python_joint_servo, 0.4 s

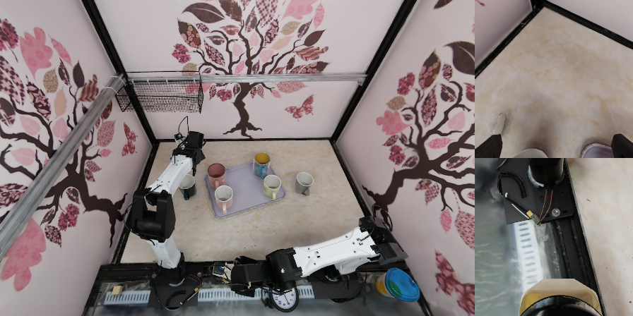R joints 99 88 62 -30 13 15, -26 87 123, 12 57 -81, 98 -18 2, 43. L joints -11 101 84 -39 -30 -35, 453 300 182, 59 40 -70, 55 -83 -1, 93. Camera -138 75 877, 64 -2 -76, -3 -100 0
right.servo_j([1.726, 1.544, 1.085, -0.523, 0.221, 0.265])
right.gripper.move(0.043)
left.servo_j([-0.196, 1.759, 1.469, -0.673, -0.522, -0.609])
left.gripper.move(0.093)

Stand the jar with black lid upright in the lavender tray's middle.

right.servo_j([1.424, 1.555, 1.403, -0.808, 0.267, 0.321])
right.gripper.move(0.026)
left.servo_j([-0.053, 1.710, 1.406, -0.674, -0.506, -0.621])
left.gripper.move(0.094)
